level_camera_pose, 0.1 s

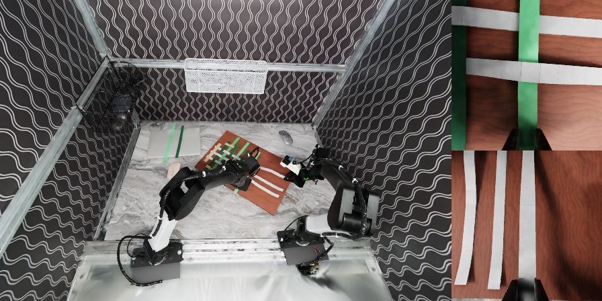R 338 807 447, -48 82 30, 55 2 84, 14. L 107 847 427, 15 94 30, 88 1 -48, 14. Camera 885, 4 80 60, 100 -4 0
R584702362452582530555502584014 L527712357515594530588501452014

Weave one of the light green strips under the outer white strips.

R585701362452582531555501584009 L521713360514596524586500449007
